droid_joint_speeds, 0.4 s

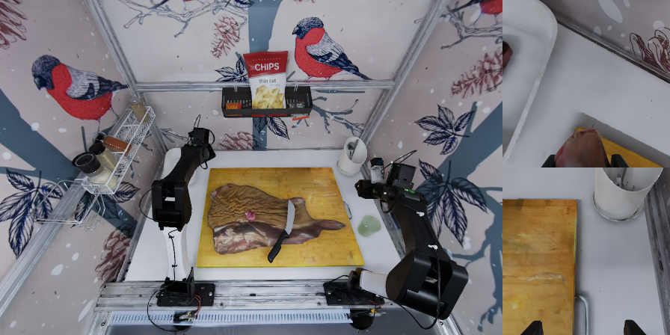R joints -22 73 59 -34 -14 -15, 344 -393 197, 70 0 -72, -1 -100 0, 53. L joints -3 121 106 -35 -10 -30, 561 293 154, 63 14 -76, 42 -89 19, 34. Camera -126 62 876, 65 0 -76, -1 -100 -1

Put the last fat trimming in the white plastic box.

[0.00, 0.00, 0.00, 0.00, 0.00, 0.00, 0.37, 0.29, 0.83, 1.30, -0.20, -0.19, -0.41, 0.68]
